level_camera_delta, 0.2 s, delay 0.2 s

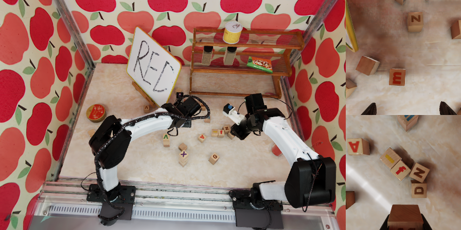R 264 839 410, -23 94 25, 74 0 67, 30. L 16 852 478, 3 86 51, 100 1 -7, 67. Camera 955, -1 86 51, 100 1 0

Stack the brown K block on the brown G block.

R465494447500501500487 L526516560519498498489
